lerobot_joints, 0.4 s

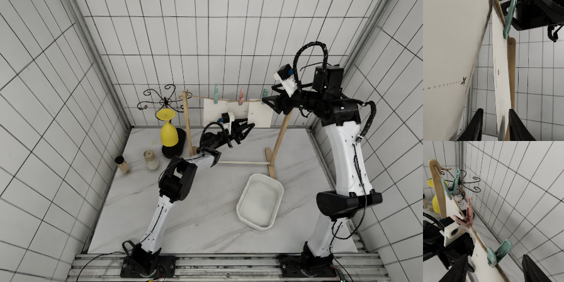R joints 8 109 143 -57 -34 -29, 455 -143 475, 68 66 -32, 74 -63 25, 58. L joints -31 142 104 76 39 -28, 477 -101 310, 19 -85 49, -98 -21 3, 27. Camera -117 67 896, 64 0 -76, 0 -100 0
{"right_j1.pos": 8.1, "right_j2.pos": 109.1, "right_j3.pos": 143.3, "right_j4.pos": -56.9, "right_j5.pos": -33.7, "right_j6.pos": -28.5, "right_grip.pos": 64, "left_j1.pos": -30.8, "left_j2.pos": 142.4, "left_j3.pos": 104.3, "left_j4.pos": 76.5, "left_j5.pos": 39.2, "left_j6.pos": -28.2, "left_grip.pos": 30}

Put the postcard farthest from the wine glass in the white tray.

{"right_j1.pos": 7.8, "right_j2.pos": 109.5, "right_j3.pos": 144.0, "right_j4.pos": -57.5, "right_j5.pos": -33.8, "right_j6.pos": -28.6, "right_grip.pos": 63, "left_j1.pos": -28.1, "left_j2.pos": 156.9, "left_j3.pos": 129.2, "left_j4.pos": 80.0, "left_j5.pos": 53.4, "left_j6.pos": -48.1, "left_grip.pos": 15}
